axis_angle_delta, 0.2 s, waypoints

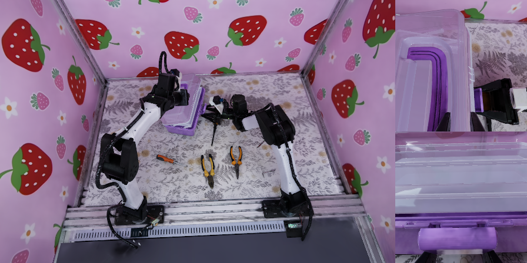R 469 9 53, 27 95 -17, 96 -28 -1, 45. L 464 95 191, 63 -43 -65, -27 -90 34, 19. Camera -166 48 971, 50 0 -87, -4 -100 -3

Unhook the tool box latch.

right position: 0.1 -0.1 -0.3; rotation: -0.92 0.11 -0.36 0.7; gripper: 3.5
left position: 0.9 3.4 2.9; rotation: -0.96 0.27 0.07 15.3; gripper: 0.7
